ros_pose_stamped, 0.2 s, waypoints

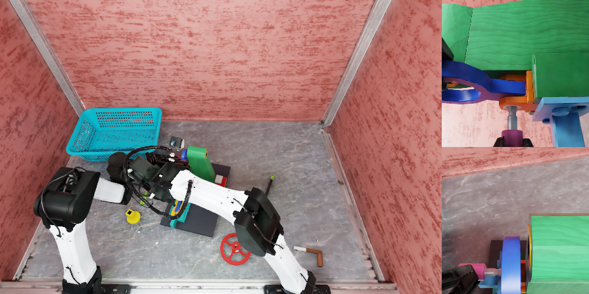R 365 58 199, 84 -19 -50, -22 -97 0, 10. L 409 95 152, 40 -92 0, 0 0 -100, 13. Camera -123 -66 882, 63 -1 -78, 0 -100 1
right_pose: {position: {x: 0.3652, y: 0.0583, z: 0.1993}, orientation: {x: 0.860, y: -0.098, z: 0.498, w: 0.056}}
right_gripper: {position: 0.0096}
left_pose: {position: {x: 0.4093, y: 0.0953, z: 0.1524}, orientation: {x: -0.144, y: 0.692, z: -0.693, w: 0.144}}
left_gripper: {position: 0.0133}

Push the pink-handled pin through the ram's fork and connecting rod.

right_pose: {position: {x: 0.3659, y: 0.0591, z: 0.2014}, orientation: {x: 0.860, y: -0.101, z: 0.497, w: 0.055}}
right_gripper: {position: 0.0000}
left_pose: {position: {x: 0.4092, y: 0.0952, z: 0.1524}, orientation: {x: -0.144, y: 0.692, z: -0.692, w: 0.145}}
left_gripper: {position: 0.0000}
